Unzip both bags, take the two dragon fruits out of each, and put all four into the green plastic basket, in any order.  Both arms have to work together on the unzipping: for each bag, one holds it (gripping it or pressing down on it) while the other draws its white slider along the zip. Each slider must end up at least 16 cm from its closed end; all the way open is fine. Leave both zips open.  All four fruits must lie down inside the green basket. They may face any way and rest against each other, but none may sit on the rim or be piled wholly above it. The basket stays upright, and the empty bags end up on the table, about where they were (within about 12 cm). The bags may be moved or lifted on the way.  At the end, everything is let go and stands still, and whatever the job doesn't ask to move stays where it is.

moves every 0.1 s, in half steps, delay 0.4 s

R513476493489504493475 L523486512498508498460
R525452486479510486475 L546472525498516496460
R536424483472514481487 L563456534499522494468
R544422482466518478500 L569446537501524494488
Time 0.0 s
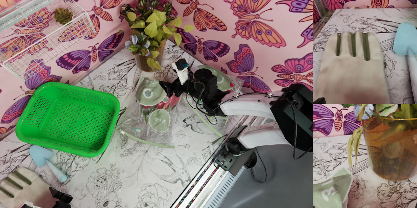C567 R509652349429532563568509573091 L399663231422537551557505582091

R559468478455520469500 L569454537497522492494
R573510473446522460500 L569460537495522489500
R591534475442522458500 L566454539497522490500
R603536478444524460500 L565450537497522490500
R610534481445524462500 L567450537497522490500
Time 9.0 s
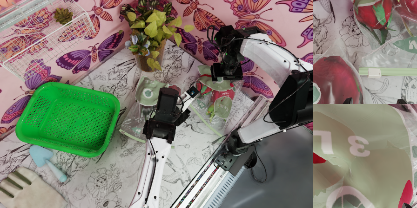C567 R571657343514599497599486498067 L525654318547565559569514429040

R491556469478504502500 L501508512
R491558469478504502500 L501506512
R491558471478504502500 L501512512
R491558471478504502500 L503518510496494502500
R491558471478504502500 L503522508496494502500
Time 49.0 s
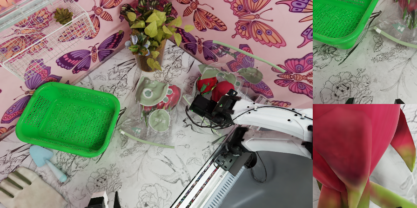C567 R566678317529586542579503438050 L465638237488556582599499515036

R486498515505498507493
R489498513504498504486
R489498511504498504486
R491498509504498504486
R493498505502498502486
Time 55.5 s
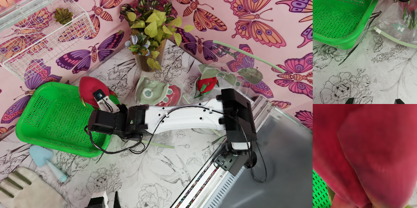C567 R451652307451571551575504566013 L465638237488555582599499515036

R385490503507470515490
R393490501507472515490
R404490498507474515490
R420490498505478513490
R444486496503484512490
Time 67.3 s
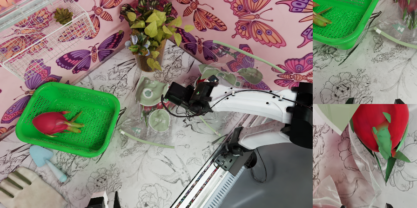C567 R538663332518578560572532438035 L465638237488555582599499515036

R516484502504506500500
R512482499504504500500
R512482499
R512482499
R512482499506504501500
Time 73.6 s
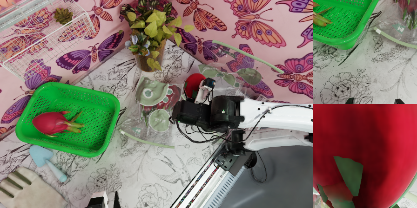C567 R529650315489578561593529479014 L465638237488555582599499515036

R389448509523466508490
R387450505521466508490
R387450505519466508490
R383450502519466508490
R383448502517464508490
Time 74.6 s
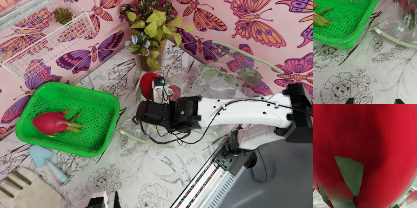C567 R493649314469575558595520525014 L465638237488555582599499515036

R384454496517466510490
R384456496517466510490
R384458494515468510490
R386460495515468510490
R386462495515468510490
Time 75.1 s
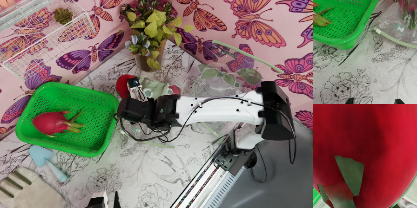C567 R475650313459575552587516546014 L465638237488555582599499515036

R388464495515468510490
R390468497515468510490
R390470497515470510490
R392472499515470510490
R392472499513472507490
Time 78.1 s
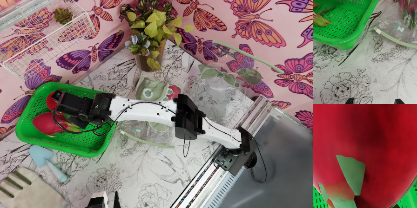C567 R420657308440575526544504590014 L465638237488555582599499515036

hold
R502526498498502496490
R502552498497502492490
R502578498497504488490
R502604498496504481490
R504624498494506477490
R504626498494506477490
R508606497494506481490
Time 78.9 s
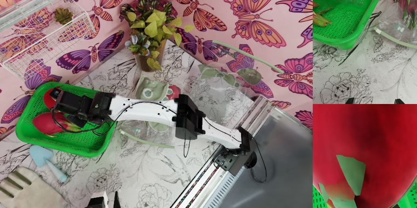C567 R419655309438573528545503589014 L465638237488555582599499515036

R509584495495506487490
R509568495497504492490
R507564495497504494490
R507564495497504494490
R505558494496502496490
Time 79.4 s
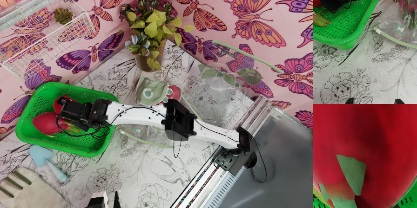C567 R419673310446579528546500589014 L465638237488555582599499515036

R505550494
R507548495497502494490
R507536495496502496524
R505534494496502496524
R507536495496502496518
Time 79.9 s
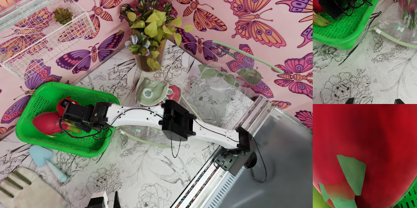C567 R419679310447580529547499588014 L465638237488555582599499515036

R509536495497502494500
R511536493497502494500
R509530495497502494500
R507520495
R505516494
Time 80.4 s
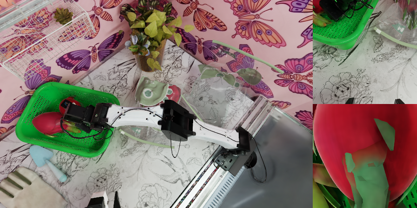C567 R418680310446579529547500588037 L465638237488555582599499515036

R515496489
R526474484
R536454480
R543434476499498494500
R541408476
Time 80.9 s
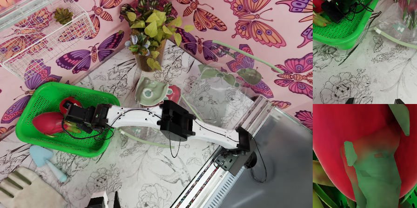C567 R419682310447580529548501588037 L465638237488555582599499515036

R532382481
R523358486501498506500
R521342490501500510500
R513360495503500512513
R520368500503500512513
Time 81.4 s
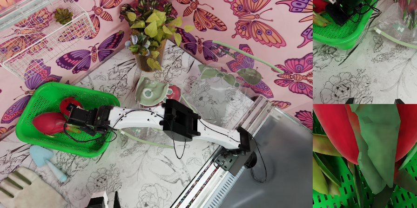C567 R425681306452583528548498588037 L465638237488555582599499515036

R532376503501498510507
R555388510502496504500
R569394517502496502500
R578406522500494500500
R581414530500492500500
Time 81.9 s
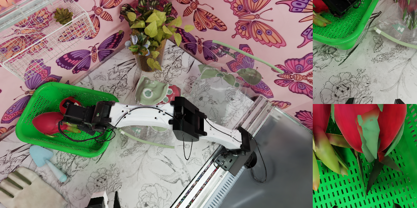C567 R429669305453584527548498588049 L465638237488555582599499515036

R583420536500492498500
R583424534500490498500
R582424528500490498500
R586426525500488498500
R586428525500488498500
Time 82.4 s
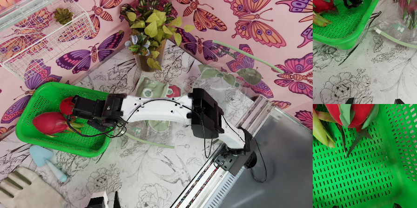C567 R443661306458587526546496588049 L465638237488555582599499515036

R588430525500488496500
R588432525500488496500
R588436523500488496500
R592440521501488494500
R592442521501488494500
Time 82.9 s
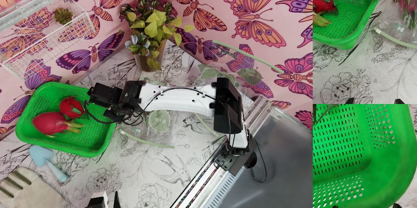C567 R459657312464590524544494590049 L465638237488555582599499515036

R592444521501488494500 L505506509498516500500
R595444520501488494500 L510510517498530500500
R595446520501486494500 L516514526498544502500
R595448518501486494500 L525508533500554502500
R569454509500488496500 L527498527504544502500
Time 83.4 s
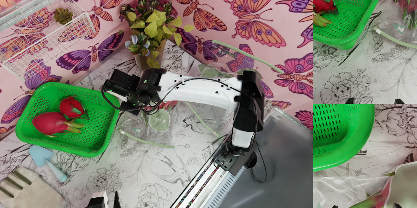C567 R475652317470593522540491591049 L465638237488555582599499515036

R566458507500488496500 L528486525508544501500
R560460504498488496500 L526480525510542501500
R566462507498490496500 L518486524508540501500
R552460503500492500500 L516490518506530501500
R546462499500492502500 L519490514506528501500
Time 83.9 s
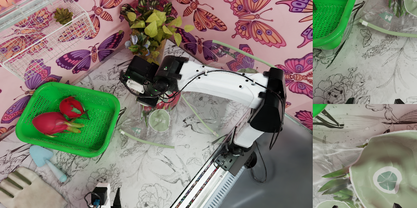C567 R489648322475595521537489592049 L466643241505561579600497495036

R541464496500492502500 L517490514506526501500
R540466500500492502500 L513492513506522501500
R538466500500492502500 L509494509504520500500
R536466500500492502500 L509494509504518500500
R534466497500494502500 L509492509504518500500
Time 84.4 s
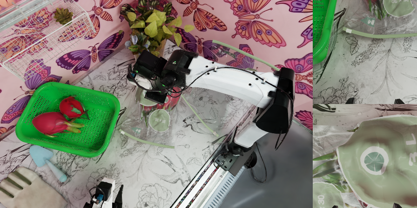C567 R497646324479596520534488593049 L468643244520559578597498477036

R534466497500494504500 L509494507502516498500
R535466495502494504500 L509496507500516498500
R529466495502494504500 L508496503500512496500
R523466494502494504500 L508498501500510496500
R517468496501496506500 L506500497498506496500
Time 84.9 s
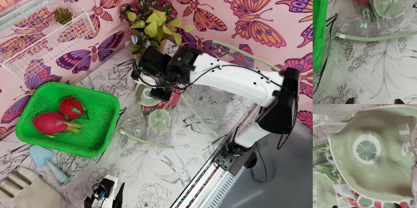C567 R501646325481596519532488594049 L469643245526559577595499468036

R517468496501496506500 L506500497498506496500
R515468495501496506500 L506500497498504496500
R515468495501496506500 L506500497498504496500
R513472495501498506500 L504500496
R506482497
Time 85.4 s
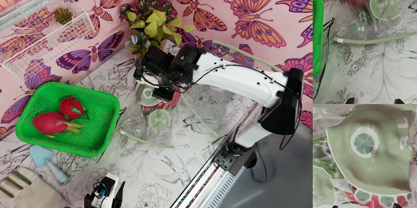C567 R503645325482597519531488594049 L469642247529558576593500464036

R502494498
hold
hold
hold
hold
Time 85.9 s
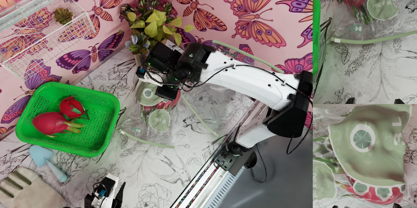C567 R505641325479596520531487594049 L469642246531558575593498463036

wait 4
L515518516496496502495
L531538529492494503495
L542554542489492505494
L540566546487486505494
L530570545487480505494
L527568547489476507494
L527564549491476507494
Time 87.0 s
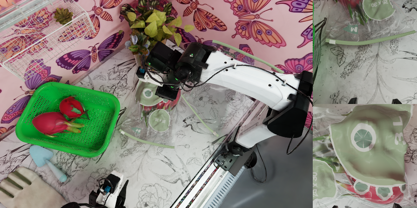C567 R505641325479596519530488595049 L474644248533560573592498461031

L527562549491476507494
L525562549491476507494
L525558551493476507494
L528548557497478508494
L530540563499478508494
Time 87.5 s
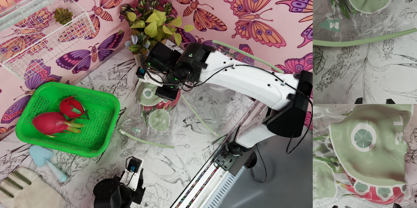C567 R505642325479596519530488595049 L485657256529568567593496463020

L532536565501478508495
L532540562499478508495
L528538557499480506495
L523534555499482506500
L517522554504484504500
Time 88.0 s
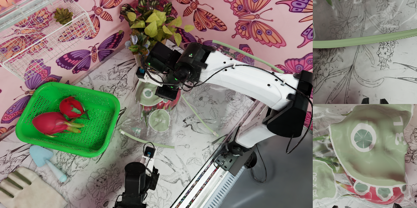C567 R505642325479596519530488595049 L494671264523576561595496469009

L515514556506486503500
L515512552506488503500
L517512550506490503500
L524510539504488502500
L531508527504486502500
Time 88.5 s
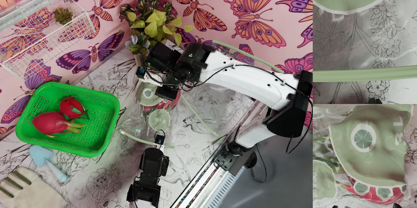C567 R505641325479596519530488595049 L501679274518579559597497474000

L534506522504482504500
L532506517502480504500
L528508519500480504500
L524510517500478504500
L522512516499478506500
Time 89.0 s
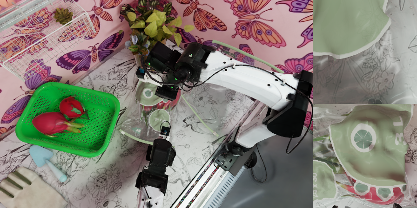C567 R505641325479596519530488595049 L507680282517577561597497477000

L522514516497476506500
L511514509497480506500
L498512504497484506500
L475502473497488506500
L463490450499490506500
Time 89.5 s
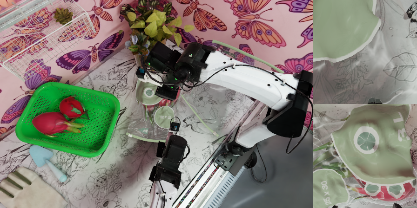C567 R505641325479596519530488595049 L516679286513577563599497483000

L452474433501490506536
L449448431506490505536
L449426447514490503520
L445426450516488504500
L443436448516488504500
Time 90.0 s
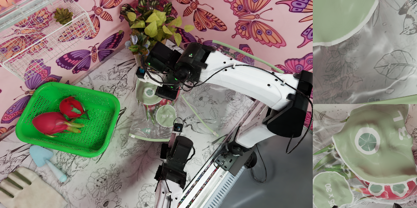C567 R505641325479596519530488595049 L517681282511579561599498486008

L441444446516490506500
L443444448516490506500
L443442450516490506500
L445440450516492506500
L443444446513492507500
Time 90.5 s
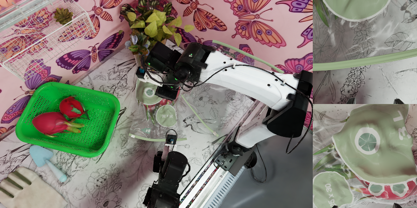C567 R505641325479596519530488595049 L510667272511574567599496488035

L443448444513492507500
L445452442511492507500
L458476458505492507500
L471498473501494508500
L481518484497494508500
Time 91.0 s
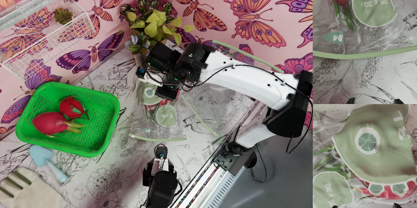C567 R505641325479596519530488595049 L502653264510565575599496490035

L483524486495494508500
L483520488495494508500
L483518488497494506500
L485514490497494506500
L490506495
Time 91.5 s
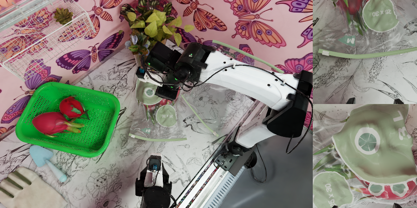C567 R505641325479596519530488595049 L498646259510561579600496491035

L494494499
L498492502
L500494500
L502496500
hold
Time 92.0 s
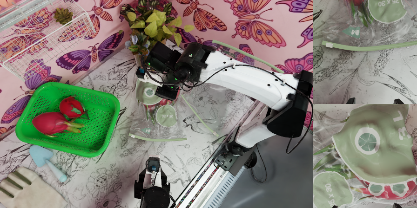C567 R505641325479596519530488595050 L496649257506564577600499493035

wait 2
R496520520499488492500 L488514517502504504500
R492540539495476485500 L473528531501508510500
R490558555494466479500 L461544546503512514500
R492566556494460475500 L463554553500518516500
R492562537496462481500 L469552553502522518500
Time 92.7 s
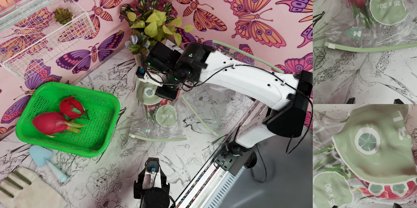C567 R505642325479596519530488595050 L496648257505563578600500494035

R494558521495468485500 L472544556504524517500
R506556499493476487500 L474540558506526517500
R513558487491484487500 L472540559506526517500
R525560474485490484500 L474536558508524517500
R533558469482494482500 L480524556509522515500
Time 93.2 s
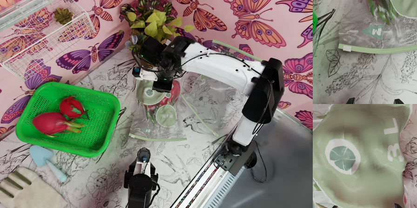C567 R503653336489598514514488598050 L486657264500565576599510491035

R536558465480496480500 L486510555511520511500
R536558465480498480500 L495494548513516507500
R542564462478498476500 L496494544512514505500
R544570458477498474500 L498498538510514503500
R549574457475498471500 L496504536508512503500
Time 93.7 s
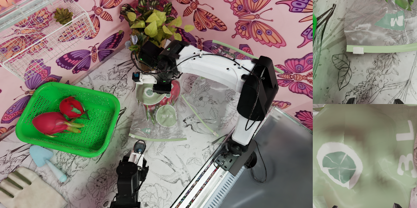C567 R503658337491599512506488599050 L478668271500567574596520482035

R551578455473498471500 L495506534506510503500
R555582451471498469500 L497504532506510503500
R557586449471498467500 L497502534506510503500
R560590448469498465500 L497502532506510501500
R560590446469498465500 L497504528506508501500
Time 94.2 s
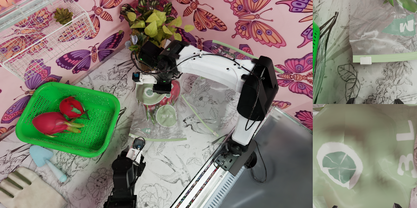C567 R503658337491599512506488599050 L475670275501565576594525477035

R560588448469498465500 L502500524506506499500
R560588448469498465500 L504498520504506498500
R558586447469498467500 L506496521504506498500
R558588447469498465500 L506498519504506496500
R558588447469498465500 L506498519504506496500
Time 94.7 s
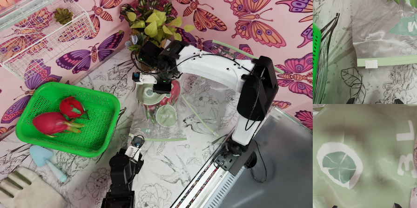C567 R503658337491599512506488599050 L473671278501564577593528475035

R558588447469498467500 L506500517502504496500
R560590448469498465500 L505500515
R560588448469498465500 L503498510
R558588447469498467500 L502498504
R558588447469498467500
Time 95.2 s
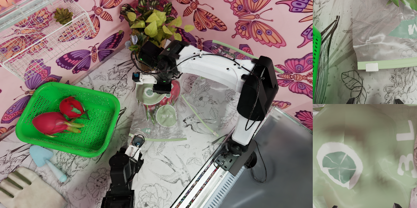C567 R503658337491599512506488599050 L473671279502564577592528474035

R558586447469498465500
R558588447469498465500
R558588447469498465500 L499510514
R560590448469498465500 L499520526
R560590448469498465500 L499528534
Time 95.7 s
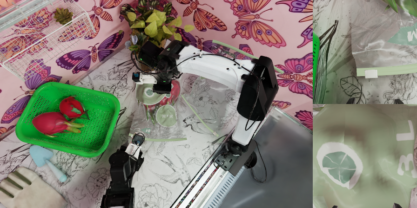C567 R503658337491599512506488599050 L474671280504563578592527473035

R560588448469498465500 L499524532
R560588448469498465500 L499516526
R558588447469498465500 L500506520
R560588448469498465500 L500504516
R560588448469498465500 L501506514
R560590448469498465500 L503510514
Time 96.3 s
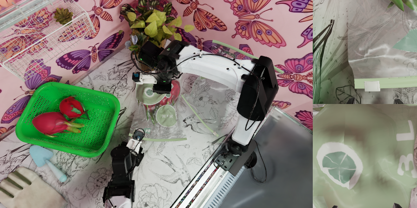C567 R503658337491599512506488599050 L474676285504564577592527473035

R560588448469498465500 L503512514
R560588448469498465500 L503512514
R558588447469498465500 L503510512
R560588448469498465500 L503506506
R560588448469498465500 L504504502
